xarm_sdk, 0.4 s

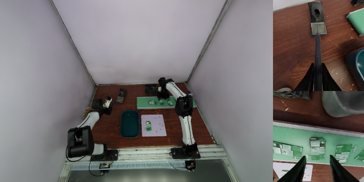R 462 -205 71, 2 0 -100, 14 -99 0, 55. L 359 298 100, 60 -23 -77, -37 -93 -1, 16. Camera -106 35 898, 64 1 -77, -2 -100 -3
right.set_servo_cartesian([461.8, -204.9, 70.9, 179.8, -1.0, 8.3])
right.set_gripper_position(543)
left.set_servo_cartesian([358.9, 298.3, 99.9, -179.0, -40.0, -22.3])
left.set_gripper_position(162)

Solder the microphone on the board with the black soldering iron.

right.set_gripper_position(555)
left.set_servo_cartesian([380.9, 292.5, 106.0, -178.0, -44.8, -22.9])
left.set_gripper_position(0)
